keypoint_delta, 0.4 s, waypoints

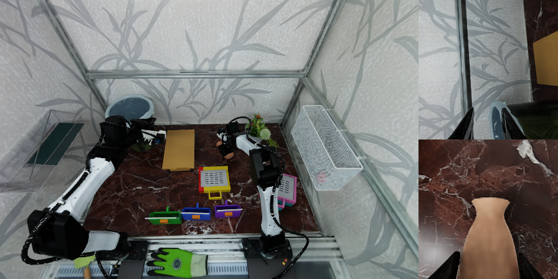R 97 856 626, -23 90 38, 85 -1 53, 63. L -244 549 546, 44 26 86, -6 96 -26, 31. Camera 893, 0 77 64, 100 0 0

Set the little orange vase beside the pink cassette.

R488449481515503505496503487 L499492498504503498503494499
